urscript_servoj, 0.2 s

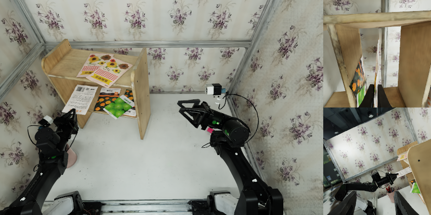R joints 3 68 46 78 -67 81, 233 -136 453, 16 93 32, 91 -1 -42, 54. L joints 13 58 26 35 18 -89, 355 334 280, 100 -8 5, -5 -3 100, 4. Camera -132 -58 884, 64 -2 -76, -1 -100 1
servoj([0.0569, 1.1856, 0.8101, 1.3602, -1.1747, 1.4218]) # right
rq_move(100) # right
servoj([0.2260, 1.0125, 0.4550, 0.6057, 0.3068, -1.5476]) # left
rq_move(244) # left

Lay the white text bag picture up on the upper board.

servoj([0.0827, 1.1924, 0.8187, 1.3017, -1.1647, 1.3964]) # right
rq_move(102) # right
servoj([0.2581, 0.8969, 0.4173, 0.5974, 0.4920, -1.4843]) # left
rq_move(255) # left
